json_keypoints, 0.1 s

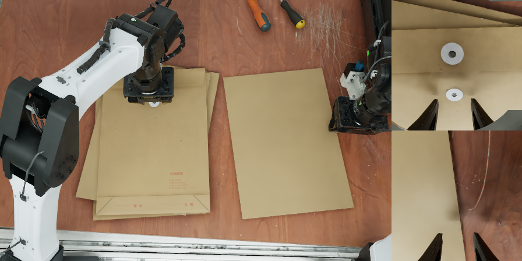R 312 -296 37, -1 17 -99, 0 -99 -17, 40. L 368 117 48, -2 1 -100, 3 -100 -1, 44. Camera -1 -1 878, 34 3 -94, 2 -100 -2
{"right": {"points": [313.4, -316.1, 155.1, 312.1, -266.5, 41.8, 312.4, -325.5, 31.8]}, "left": {"points": [369.7, 115.7, 168.2, 368.8, 85.0, 47.8, 366.8, 149.4, 48.6]}}

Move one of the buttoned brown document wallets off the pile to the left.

{"right": {"points": [313.4, -316.0, 155.1, 312.1, -266.2, 41.8, 312.4, -325.8, 31.7]}, "left": {"points": [368.5, 116.5, 152.7, 368.5, 85.2, 32.4, 365.6, 150.0, 33.1]}}
